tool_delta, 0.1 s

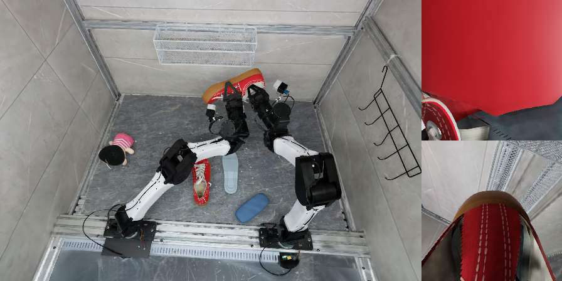R 151 597 651, -46 -25 85, 23 89 39, 22. L 74 616 658, -23 -37 90, -19 -89 -42, 86. Camera 938, 0 83 56, 100 0 0

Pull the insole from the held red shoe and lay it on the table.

R498502501500499500501 L498500499500500500459
